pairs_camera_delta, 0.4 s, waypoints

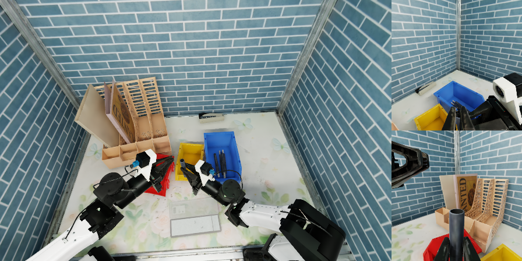R -38 136 713, -81 -53 24, 57 -64 52, 14. L -84 96 631, 74 -55 39, 68 57 -47, 4. Camera 888, -2 -62 -79

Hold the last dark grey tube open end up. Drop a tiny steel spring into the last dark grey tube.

R: position x=+2 y=+0 z=-26 rotation rx=+3.5 ry=-3.7 rz=+0.6 grip=-14 | L: position x=+0 y=+0 z=+0 rotation rx=-0.1 ry=-0.1 rz=+0.3 grip=-3
